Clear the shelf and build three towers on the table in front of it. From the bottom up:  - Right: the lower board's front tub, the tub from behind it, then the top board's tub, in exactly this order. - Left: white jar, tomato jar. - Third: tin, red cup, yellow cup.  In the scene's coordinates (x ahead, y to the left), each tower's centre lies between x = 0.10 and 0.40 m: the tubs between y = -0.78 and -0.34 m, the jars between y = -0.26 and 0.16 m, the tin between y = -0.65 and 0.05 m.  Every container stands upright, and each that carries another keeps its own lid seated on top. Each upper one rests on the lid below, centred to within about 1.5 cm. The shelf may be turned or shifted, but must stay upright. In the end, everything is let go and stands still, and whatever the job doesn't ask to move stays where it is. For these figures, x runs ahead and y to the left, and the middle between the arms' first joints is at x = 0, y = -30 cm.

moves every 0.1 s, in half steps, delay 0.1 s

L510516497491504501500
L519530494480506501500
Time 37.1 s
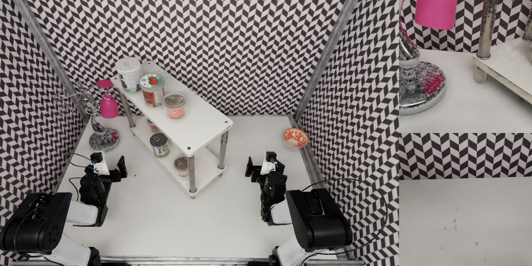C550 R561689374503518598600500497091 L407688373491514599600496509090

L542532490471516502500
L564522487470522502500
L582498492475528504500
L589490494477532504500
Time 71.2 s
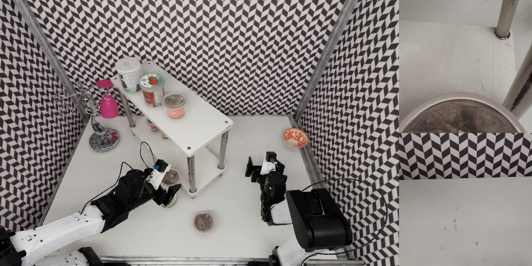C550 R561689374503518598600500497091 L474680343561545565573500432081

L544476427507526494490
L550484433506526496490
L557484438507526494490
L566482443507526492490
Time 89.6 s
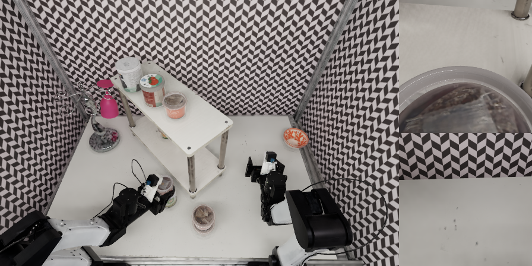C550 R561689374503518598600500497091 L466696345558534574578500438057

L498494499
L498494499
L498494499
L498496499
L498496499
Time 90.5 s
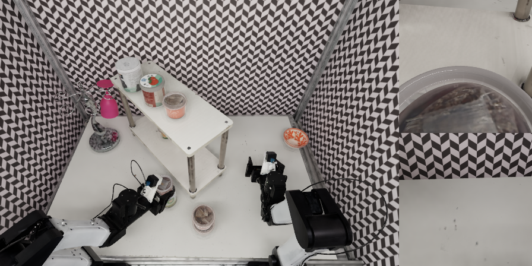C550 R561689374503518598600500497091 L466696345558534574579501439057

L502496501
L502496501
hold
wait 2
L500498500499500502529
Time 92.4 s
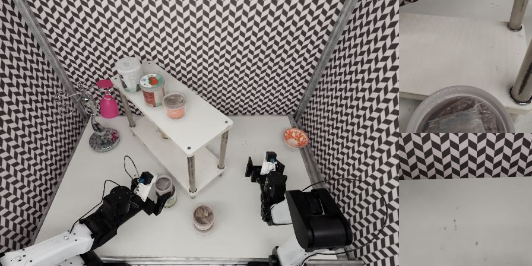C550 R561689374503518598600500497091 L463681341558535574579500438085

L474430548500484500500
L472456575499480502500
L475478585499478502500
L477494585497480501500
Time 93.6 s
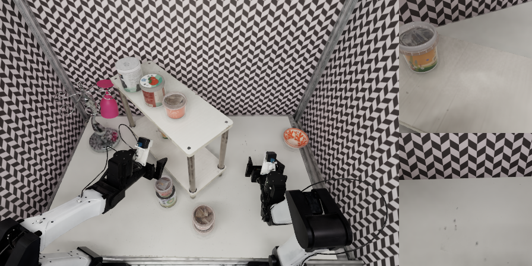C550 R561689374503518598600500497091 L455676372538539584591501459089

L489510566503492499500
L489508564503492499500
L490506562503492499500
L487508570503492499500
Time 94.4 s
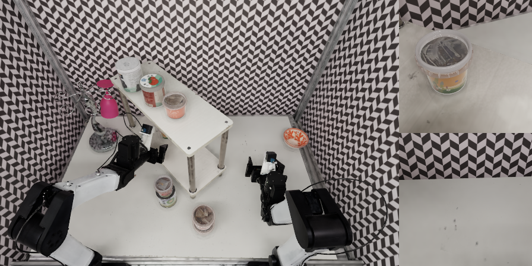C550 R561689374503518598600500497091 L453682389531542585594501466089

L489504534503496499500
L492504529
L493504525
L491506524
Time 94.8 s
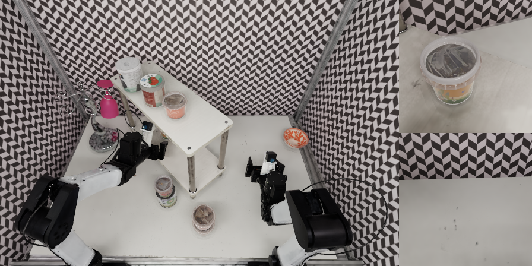C550 R561689374503518598600500497091 L453682393529542586594501467089

L489510524500496500500
L491508524
L493506519
L493504512
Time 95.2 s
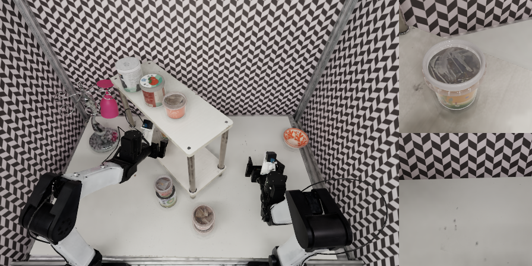C550 R561689374503518598600500497091 L453683395529542586595501468089

L492506510
L492506510
L492506510
L493506508
L493506506
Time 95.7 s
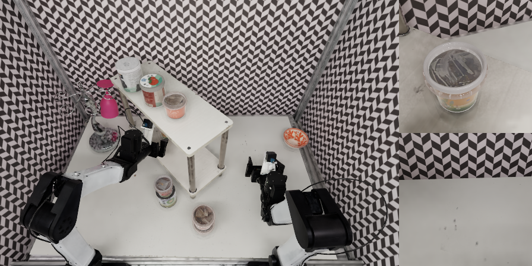C550 R561689374503518598600500497091 L452683396528542586595501468089

L496502505
hold
hold
hold
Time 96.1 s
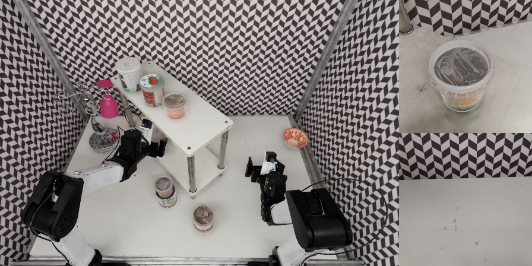C550 R561689374503518598600500497091 L451684397528542586595501469089

hold
hold
hold
L504504508
L506508517503500499500
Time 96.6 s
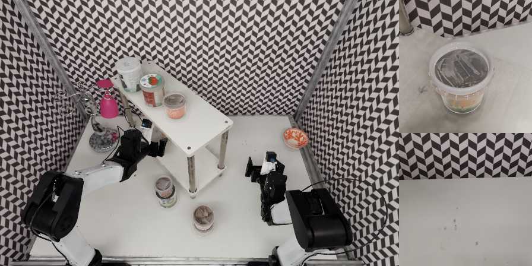C550 R561689374503518598600500497091 L452684397528542587595501469089

L513522541
L519536558500500500500
L514528548
L515520546
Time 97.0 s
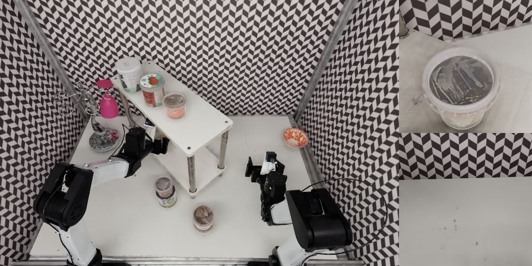C550 R561689374503518598600500497091 L454689405528542586595501469089

L515510542
L516508549
L512514536
L509516527
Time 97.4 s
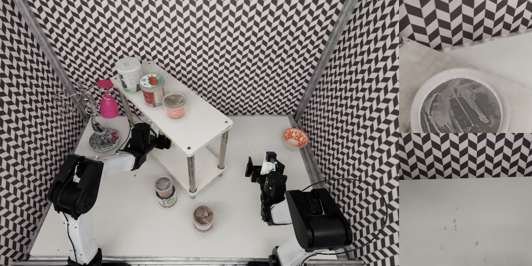C550 R561689374503518598600500497091 L456690413528541587595501469089

L509512522
L508510520
L507512515
L506516513495502502500
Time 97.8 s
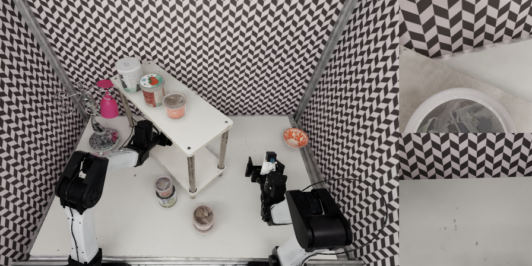C550 R561689374503518598600500497091 L458690416528539588595501469089

L504518508493502502500
L504518508493502502500
L504520506493502502500
L504520506493500502500
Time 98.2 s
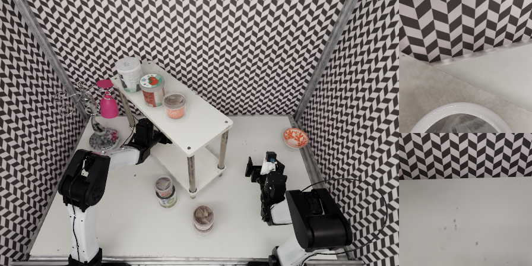C550 R561689374503518598600500497091 L458690419528539588595501469089

L503520499493500502500
L501518496493500502500
L500516494495500502500
L500516494495500502500
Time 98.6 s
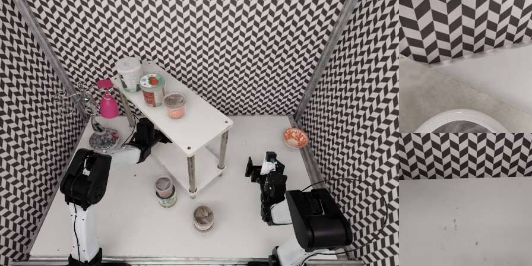C550 R561689374503518598600500497091 L459691420528539588595501469089

L500516494495500502500
L500516494495500502500
L500514496
L501512496
L501508496
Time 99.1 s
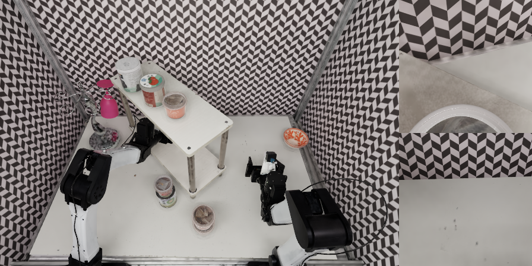C550 R561689374503518598600500497091 L458692419528541587595501469089

L501504496
hold
hold
L501502498500502500460
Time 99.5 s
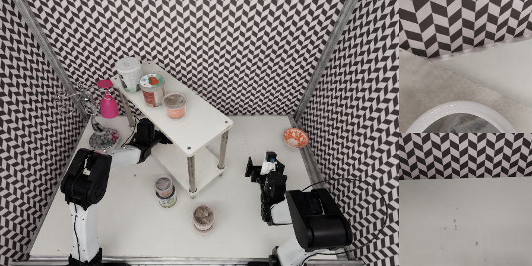C550 R561689374503518598600500497091 L458692419528541587595501469089

L501502498500502500460
L501502498500500500460
L501502498500500500460
L498502499500500500460
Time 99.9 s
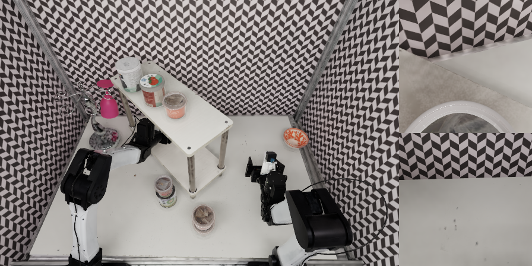C550 R561689374503518598600500497091 L458692419528541587595501469070

L498502499500500500460
L496494492497500501490
L495486483
L490466464
L485446443
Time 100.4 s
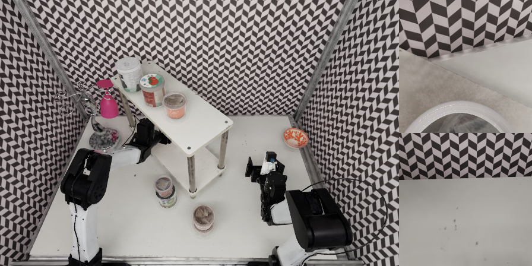C550 R561689374503518598600500497091 L458692417528543586595501469070

L483438425498502499490
L483428419503504499490
L488424417508504496490
L497430445512504496490
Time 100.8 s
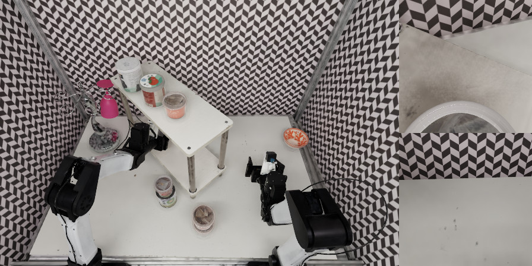C550 R561689374503518598600500497091 L454690405527547584595501469070

L501436445512506496490
L499444438510506497490
L495448420508506496490
L501440441510506497490
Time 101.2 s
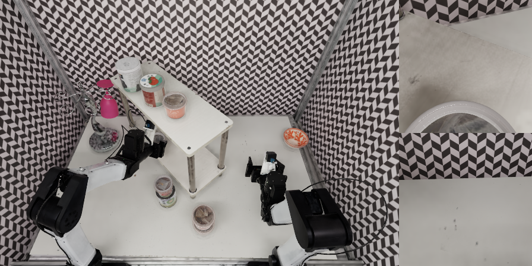C550 R561689374503518598600500497091 L452688393528548583595501467070

L504438442510508495490
L504444436508508496490
L503456416503510499490
L505456434504508500490
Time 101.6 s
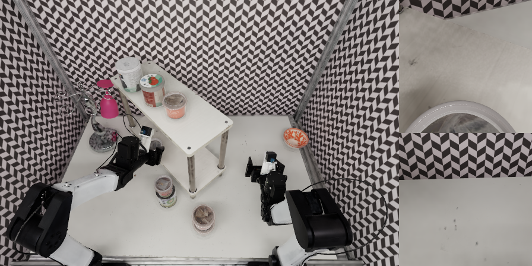C550 R561689374503518598600500497091 L452684382531548582594500465070

L509446440505510498490
L511444436504512500490
L512440421503512499490
L511448440504510500490
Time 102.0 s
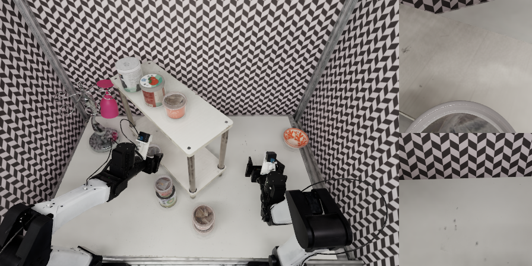C550 R561689374503518598600500497091 L453677371535547581592500460070

L521434431505514498490
L530426419504518500490
L538424408505522498490
L539422412510522495490
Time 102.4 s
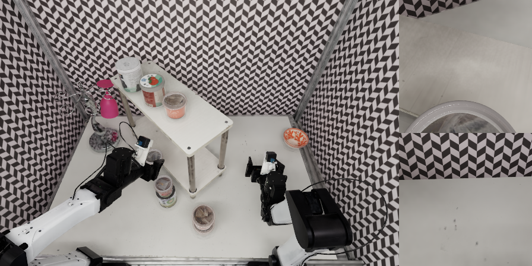C550 R561689374503518598600500497091 L458670360543546578587500451070

L533436427508520495490
L530466434508518496490
L527484444508516495490
L520492456508512495490
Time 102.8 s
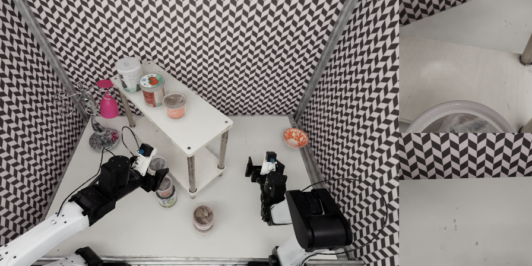C550 R561689374503518598600500497091 L464665349553544573581500441070

L511502476508508495490
L505496491511502493490
L504492500512500491490
L506484502512500490490
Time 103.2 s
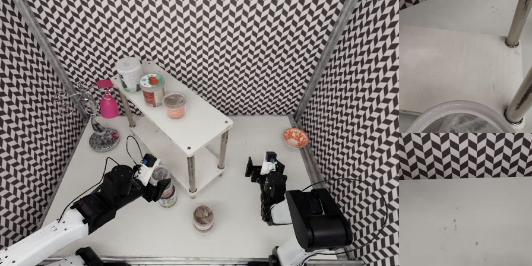C550 R561689374503518598600500497091 L465672345555546570579500438070

L505476504512500490490
L504482501512500491490
L502486501508500495490
L501492498506500496490
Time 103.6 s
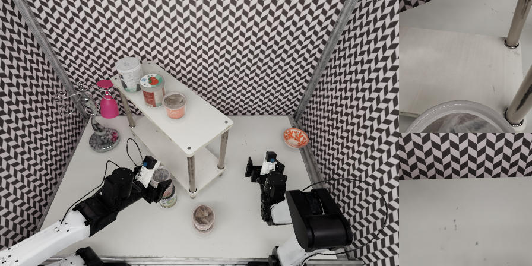C550 R561689374503518598600500497091 L466673345555543571579500438070

L501496498
L501496498
L499496497
L499496497
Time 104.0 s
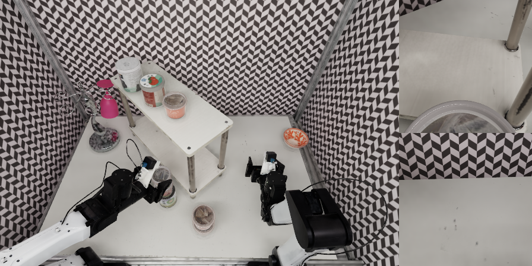C550 R561689374503518598600500497091 L466673345556542572579500438070

L500496496
L500496496
L499496497
L499496497
L499496497
L499496497
L499496497
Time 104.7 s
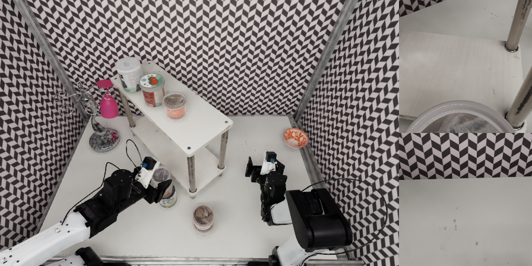C550 R561689374503518598600500497091 L466673345556541572579500439070

L501496498
hold
hold
hold
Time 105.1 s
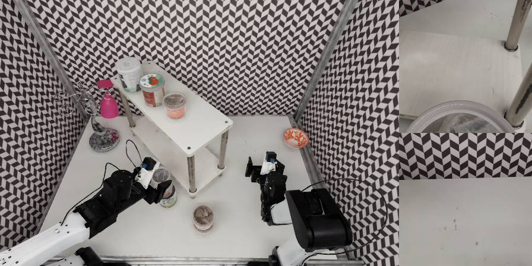C550 R561689374503518598600500497091 L466673345556541572579501438070

hold
L499496502500500500516
L499496502500500500516
L499496502500500500515
L501494503
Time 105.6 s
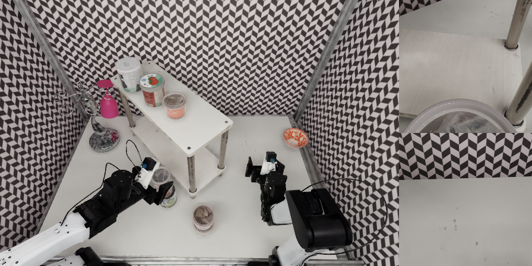C550 R561689374503518598600500497091 L466673345556542572579501438085

L501492503
L501492503
L495496496497500503500
L490498488492500505500
L484472479491502507500
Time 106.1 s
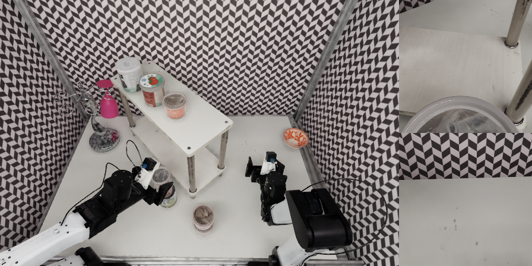C550 R561689374503518598600500497091 L465673344555544571579501438085

L482448472493504506500
L478416490499502502500
L474404507501500498500
L463406537503496497500
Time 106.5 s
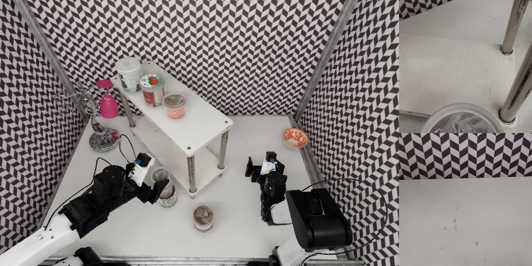C550 R561689374503518598600500497091 L462659343555542572579500439085

L458412557505492498500
L455426571504492500505
L457434578503494499505
L454436583503494499500
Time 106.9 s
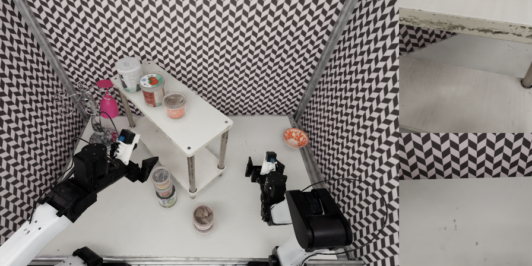C550 R561689374503518598600500497091 L453643355549536579585500447089

L456436586505496498500
L456438586505496498500
L456440586505498498500
L456440586504498500500
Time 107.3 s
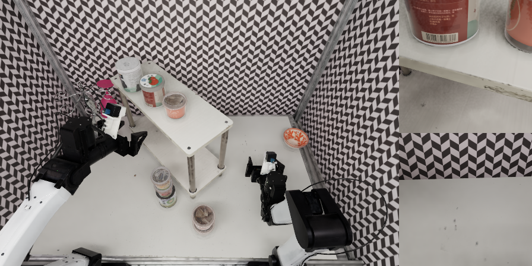C550 R561689374503518598600500497091 L443631370544532584589500454089

L455440588504500500500
L454442590504500500500
L452444589503502499500
L456452584503502499500
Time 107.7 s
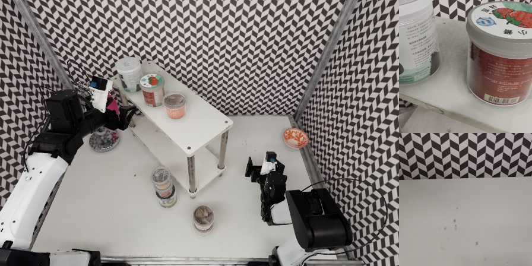C550 R561689374503518598600500497091 L434618385540528587591500458089

L461458577
L470472564500504500500
L476480555
L482494538498504499500
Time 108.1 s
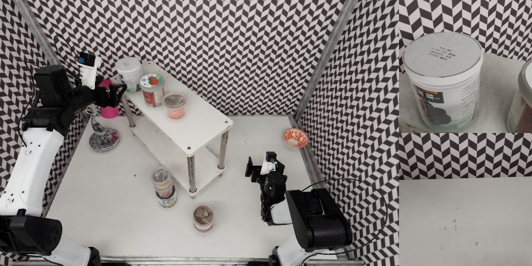C550 R561689374503518598600500497091 L427608397539524589591501459089

L487500529
L493512519
L497512514
L498516512
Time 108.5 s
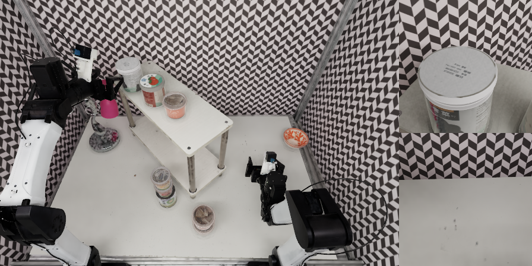C550 R561689374503518598600500497091 L426607399540524589591501459089

L498516512
L498516512
L497516514
L498516512
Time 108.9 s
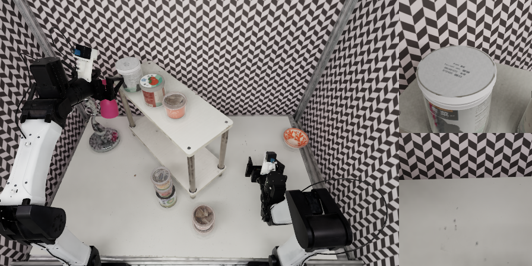C550 R561689374503518598600500497091 L426608399540524588591500458089

L500510506
hold
hold
hold
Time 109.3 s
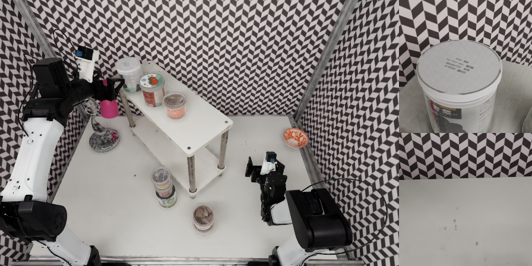C550 R561689374503518598600500497091 L426609401541526588591500458089

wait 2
L501500509504498501500
L504500518506498500500
L515516542504496500500
L523536564
L522544561
L523540564496498499500
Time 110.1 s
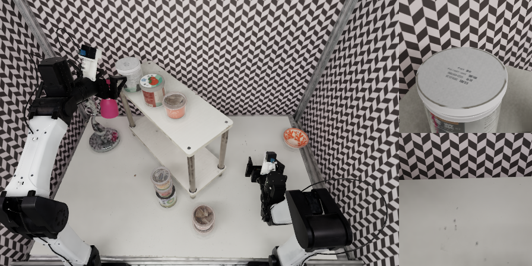C550 R561689374503518598600500497091 L428613407541525588591502458089

L522522557
L523506553
L521504542
L519502537
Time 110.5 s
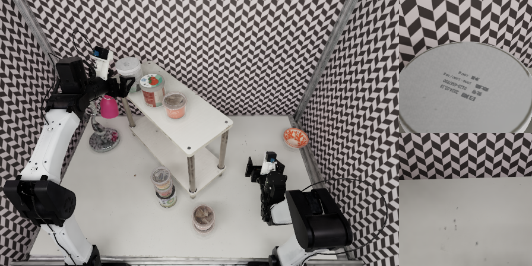C550 R561689374503518598600500497091 L431618414541526587590502457089

L514500533
L512500532
L513504528
L512504526
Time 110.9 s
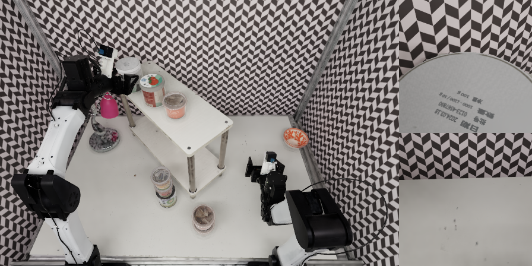C550 R561689374503518598600500497091 L432618418541526588590502457089

L511504521
L511502523
L511504523
L509502522
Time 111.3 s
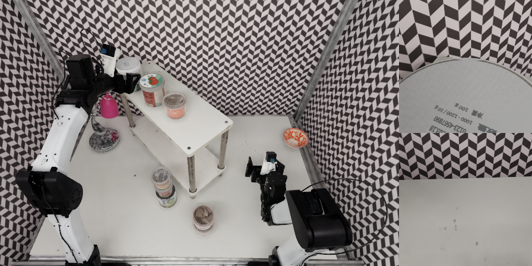C550 R561689374503518598600500497091 L434618421541525588590502457089

L507506515
L505506510
L505506508
L505506508
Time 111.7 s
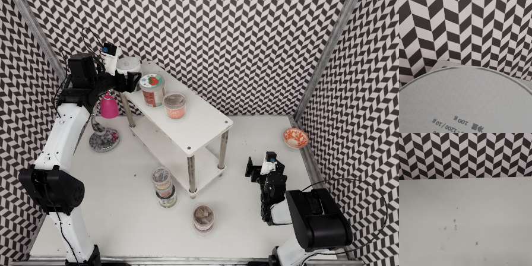C550 R561689374503518598600500497091 L434618422541525588590503457089

L505506508
L504506508
L502502505
L501498503
